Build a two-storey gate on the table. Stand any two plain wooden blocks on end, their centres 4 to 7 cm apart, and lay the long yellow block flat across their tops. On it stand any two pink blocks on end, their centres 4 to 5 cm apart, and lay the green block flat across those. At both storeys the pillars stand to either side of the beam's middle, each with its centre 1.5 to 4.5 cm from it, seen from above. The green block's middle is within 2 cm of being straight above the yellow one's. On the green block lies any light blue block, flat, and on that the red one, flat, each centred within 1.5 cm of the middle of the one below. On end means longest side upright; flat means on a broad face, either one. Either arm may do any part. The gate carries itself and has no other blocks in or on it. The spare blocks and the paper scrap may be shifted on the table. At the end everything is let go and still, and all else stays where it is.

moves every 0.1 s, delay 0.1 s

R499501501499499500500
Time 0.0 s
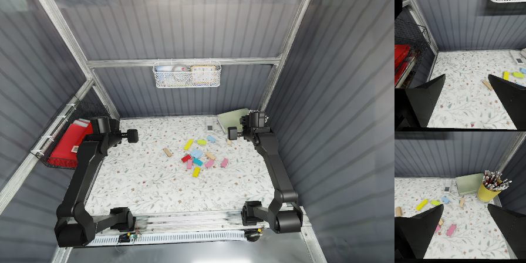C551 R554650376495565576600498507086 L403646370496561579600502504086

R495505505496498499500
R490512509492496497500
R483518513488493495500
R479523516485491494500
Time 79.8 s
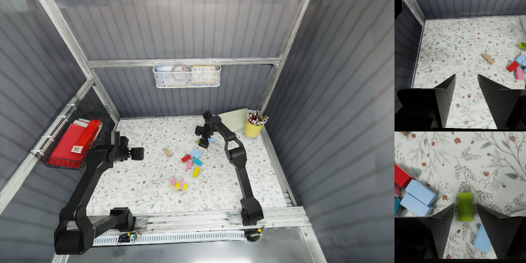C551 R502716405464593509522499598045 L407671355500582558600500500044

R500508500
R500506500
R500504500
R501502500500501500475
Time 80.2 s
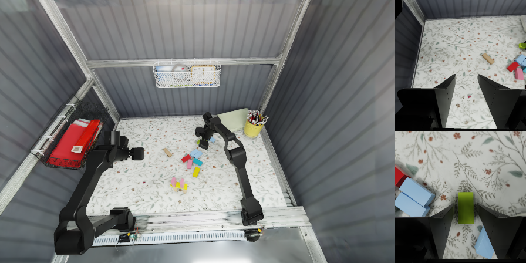C551 R502719405464593509522499598045 L407671355500582558600500500044

R501501500500500500475
R500500500500500500489
R501500501500500500495
R501500500500500500495
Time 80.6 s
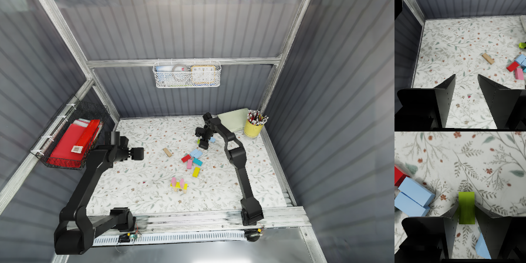C551 R502719405464593509522499598026 L407671355500582558600500500044

R501500500500500500495
R499492499500500500505
R500481500
R498471493
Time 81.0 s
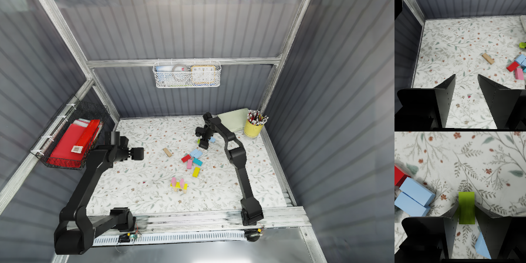C551 R502718405464593508522500598026 L407671355500582558600500500044

R496465488500498500500
R493465482500497500500
R492466480500497500500
R495479487
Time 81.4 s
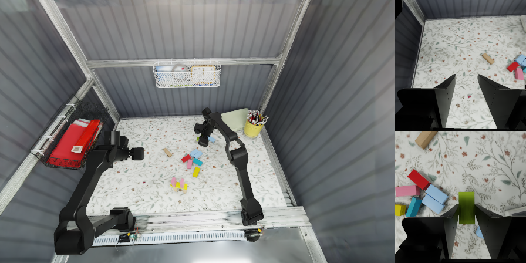C551 R500704400464593507520500598026 L407671355500582558600500500044

R499493496
hold
hold
hold
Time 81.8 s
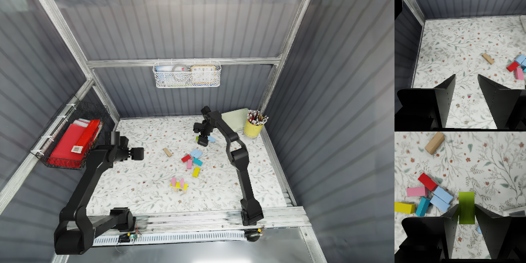C551 R500701398463593507519500598026 L407671355500582558600500500044

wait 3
R494497495
R480491480
R461481460500499499500
R448475439499499499500
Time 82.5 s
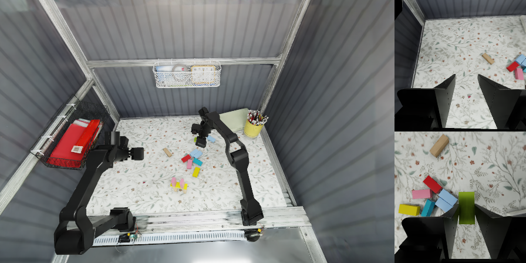C551 R494698392464593507518500598026 L407671355500582558600500500044

R445470422
R449469410
R458472403499500500500
R471475403499501501500
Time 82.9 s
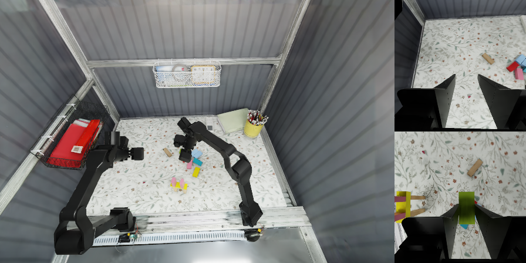C551 R474686360466594507517499599026 L407671355500582558600500500044

R485480410499501502500
R494485424499501503500
R500490443
R502494466
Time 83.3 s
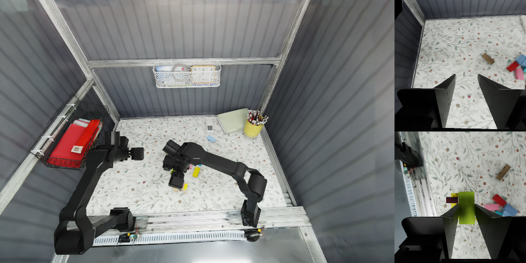C551 R469679326465593507518500598026 L407671355500582558600500500044

R501498487
R500499498
hold
hold
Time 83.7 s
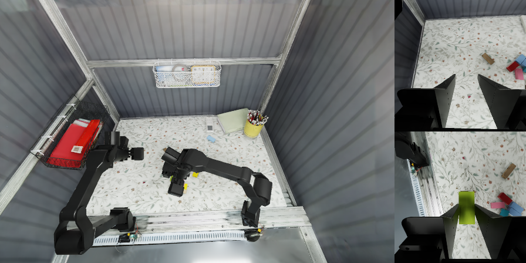C551 R470678320464593507518500598026 L407671355500582558600500500044

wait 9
R500501500500500501500
R501504500
R501505500
R500505500
R500505500
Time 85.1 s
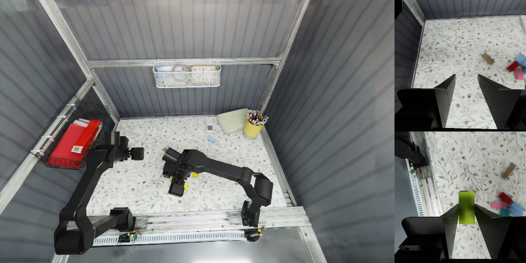C551 R470679321464593508519499598026 L407671355500582558600500500044

R500505500
R500504500
R500504500
R500504500
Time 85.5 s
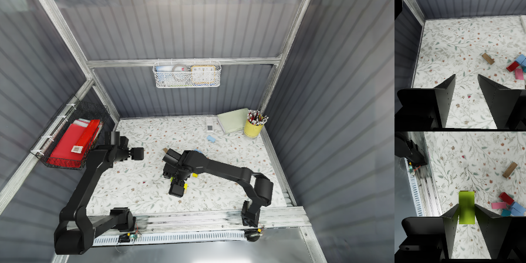C551 R470681321464593508519499598026 L407671355500582558600500500044

R500503500
R500503500
R500504499
R500503500
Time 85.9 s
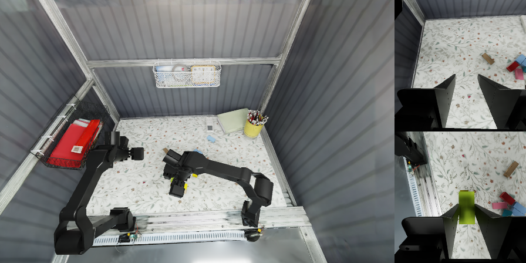C551 R470682321464593508519499598026 L407671355500582558600500500044

R500502500
R500502500
R500502500
R500503500
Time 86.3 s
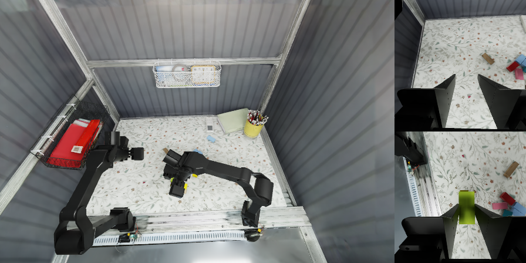C551 R470682321463593508519499598026 L407671355500582558600500500044

R500500500
R500500500
hold
hold
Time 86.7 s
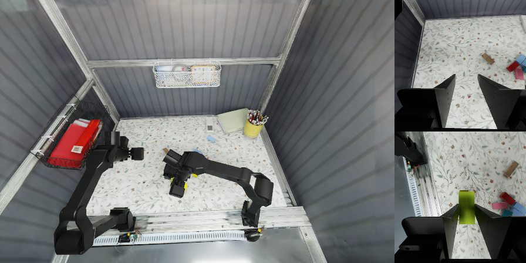C551 R470682321463593508519499598026 L407671355500582558600500500044

hold
R500501500500500500520
R500501500500500500520
R500501500500500500512
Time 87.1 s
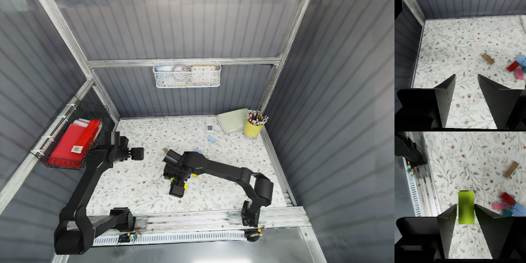C551 R470683321464593508519499598049 L407671355500582558600500500044

hold
hold
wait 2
R502489502
R503478504
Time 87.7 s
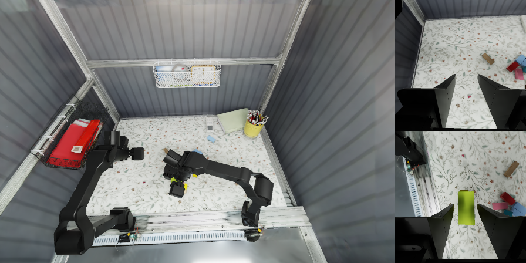C551 R470682321464593508519499598046 L407671355500582558600500500044

R511472517500501500500
R517471527500502499500
R512483520
R504495506
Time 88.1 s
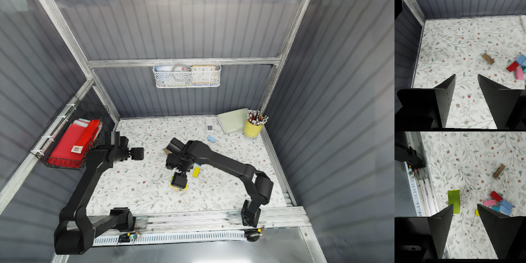C551 R474671329464593509520499598046 L407671355500582558600500500044

hold
hold
hold
R500502505
R500506522500503500500
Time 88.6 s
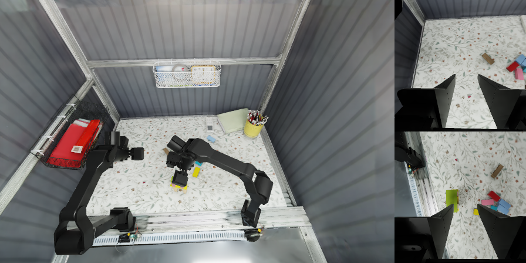C551 R474671329464593508520499598046 L407671355500582558600500500044

R501512546501507500500
R507519569501510500500
R516525586501512500500
R529532597500513500500
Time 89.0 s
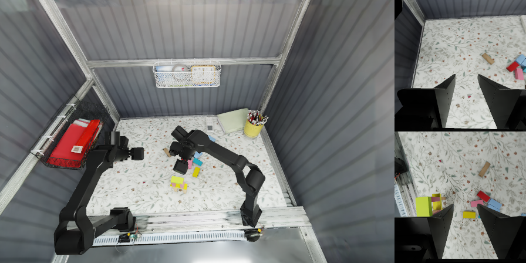C551 R476678349465593512530499595046 L407671355500582558600500500044

R543537602500514500500
R557542599500514500500
R568544590501514500500
R571542577501513500500
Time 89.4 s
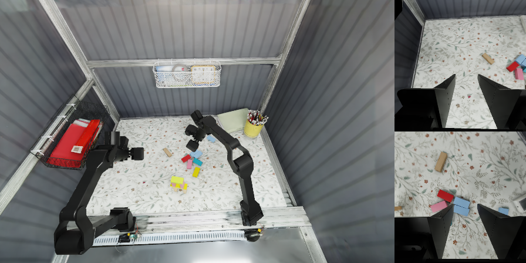C551 R494694389468593518549500587046 L407671355500582558600500500044

R568537560501511500500
R555529542501508500500
R533518524501504500500
R512506509
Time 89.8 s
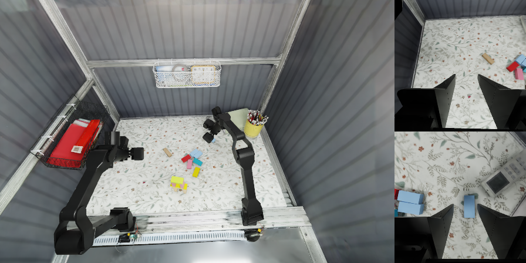C551 R518708411471593523561499580046 L407671355500582558600500500044

R502501502
hold
hold
hold
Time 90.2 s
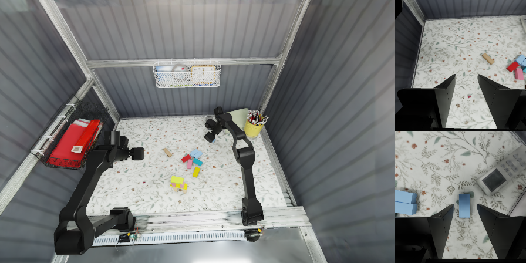C551 R519709412471593523561499579046 L407671355500582558600500500044

hold
R500506500
R500511501
R500510501
R499510500
R499512500
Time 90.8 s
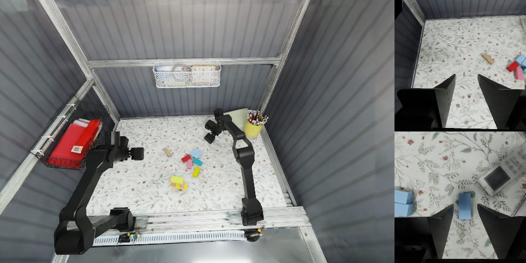C551 R519713412471593523561499579046 L407671355500582558600500500044

R500512500
R500510501
R500509501
R500508500
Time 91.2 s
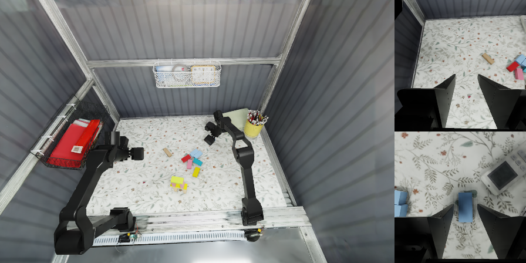C551 R519717412471593524561499579046 L407671355500582558600500500044

R500506500
R500504500
R500502500500500500473
R500500501500500500473
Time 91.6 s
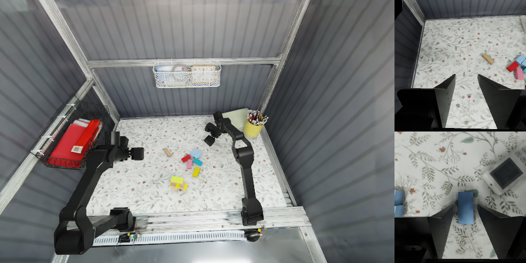C551 R519719412471593524561499579032 L407671355500582558600500500044

R499501500499500500488
R499501500500500500495
R500500500500500500495
R500501499499500500495
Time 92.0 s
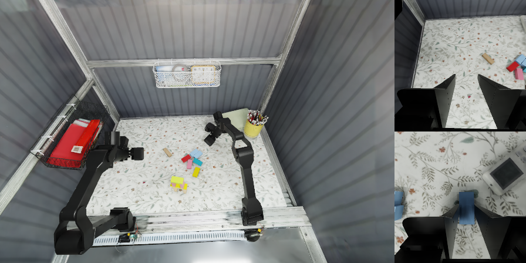C551 R519719412470593523561499579025 L407671355500582558600500500044

R500485499500501500505
R500470498
R494458488500505500500
R488453479499510500500
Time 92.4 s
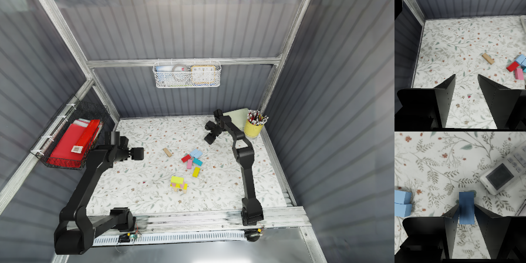C551 R519712411471593523562500579025 L407671355500582558600500500044

R484454473499512501500
R486454472500513501500
R492472484500508500500
R498490495
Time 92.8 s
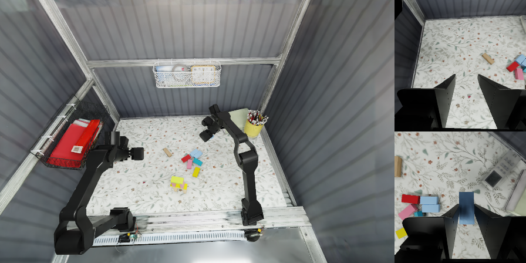C551 R514694402475593527573500568025 L407671355500582558600500500044

hold
hold
hold
hold
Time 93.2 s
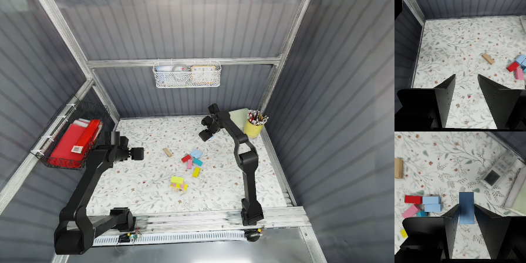C551 R514693402476593527574499567025 L407671355500582558600500500044

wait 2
R494498496500499500500
R478493485500495500500
R457488467500490500500
R442483448500486500500
R435481432500484500500
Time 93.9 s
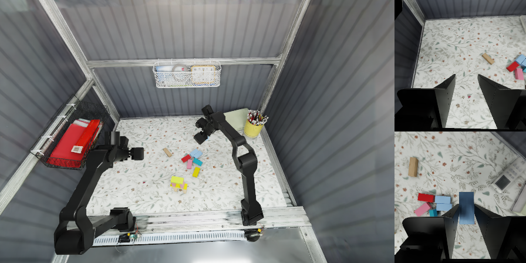C551 R502689393474593525567499574025 L407671355500582558600500500044

R434479418500481501500
R440479409499480501500
R451481405499480500500
R464484405500480500500
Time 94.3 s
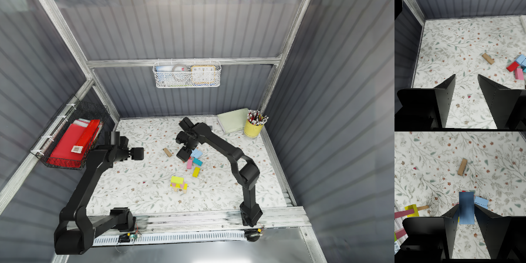C551 R478680359467593517545500589025 L407671355500582558600500500044

R477487413500482500500
R487490427500485500500
R494492445500489500500
R498497467500493499500
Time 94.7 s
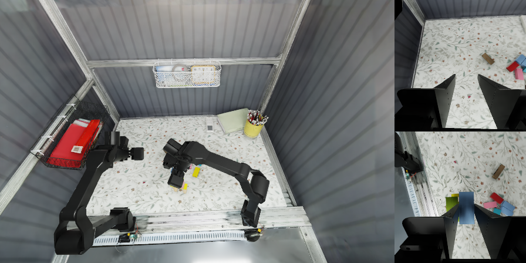C551 R469674324463593508520500598025 L407671355500582558600500500044

R501499487
R501501498
hold
hold
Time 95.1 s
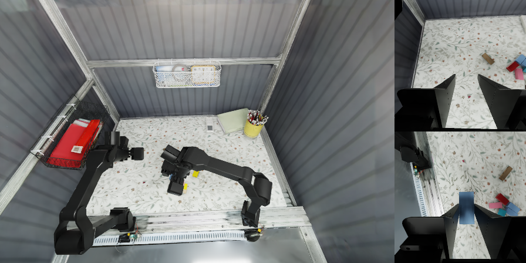C551 R469674320464593507518499598025 L407671355500582558600500500044

hold
R501503500
R501504500
R500504500
R500503501
R500504500
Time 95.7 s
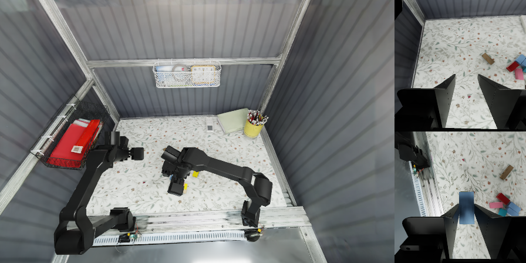C551 R470675321464593507518499598025 L407671355500582558600500500044

R500505500
R500504500
R499504500
R499504499
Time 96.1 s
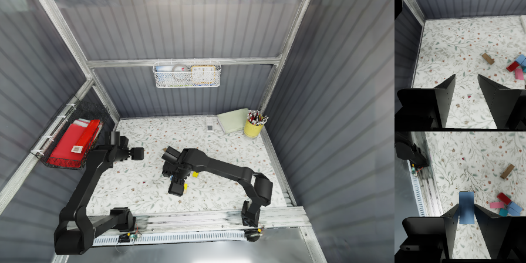C551 R470677321464593507519499598025 L407671355500582558600500500044

R500503500
R500503500
R500502500
hold
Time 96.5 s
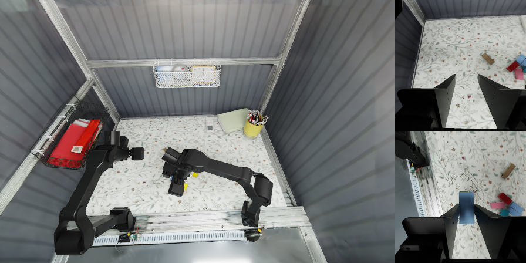C551 R470678321464593507518499598025 L407671355500582558600500500044

R500502500
R500502500
R500502500
R500500500
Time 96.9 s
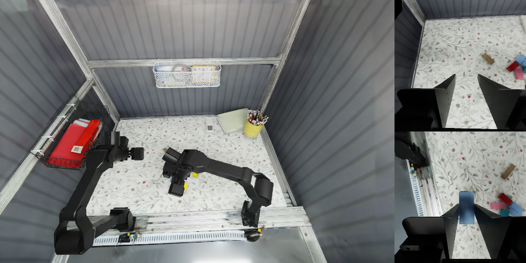C551 R470678321463593508518499598025 L407671355500582558600500500044

R500500500
hold
hold
hold
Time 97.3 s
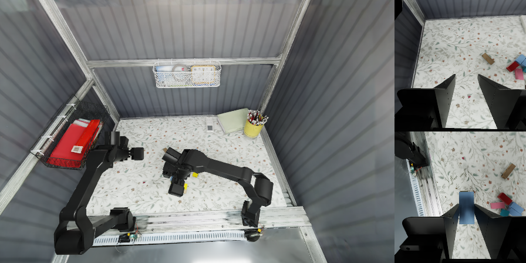C551 R470678321464593508519499598025 L407671355500582558600500500044

R499500500500500501519
R500500500500500501519
R500500500500500500512
hold
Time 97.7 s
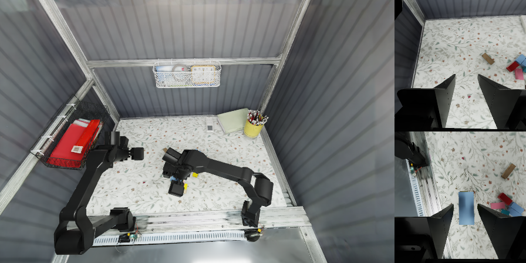C551 R470679321463593508519499598045 L407671355500582558600500500044

hold
hold
hold
R501493499
R501487499
